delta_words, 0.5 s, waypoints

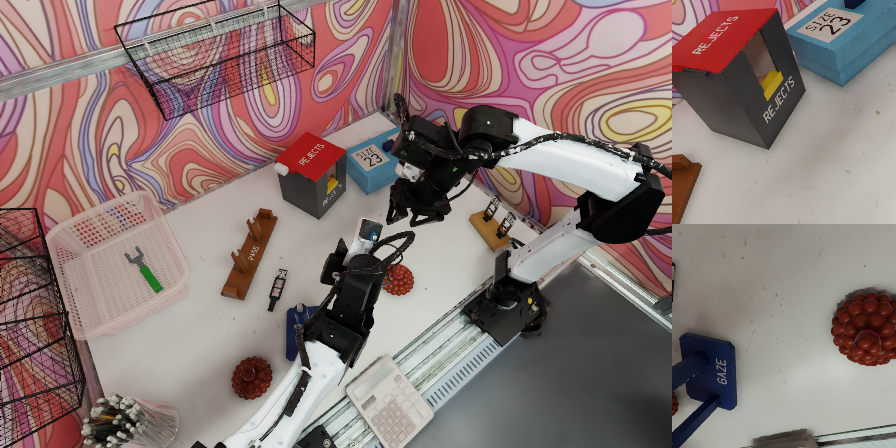R 128 568 414, -35 94 1, 93 34 12, 50. L 18 590 367, -3 33 94, 95 31 -7, 29. Camera 805, -1 81 58, 100 1 0

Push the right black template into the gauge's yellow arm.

R right 0 open 1 L left 111 down 73 near 20 tipnear 28 cw 5 tipright 8 open 17
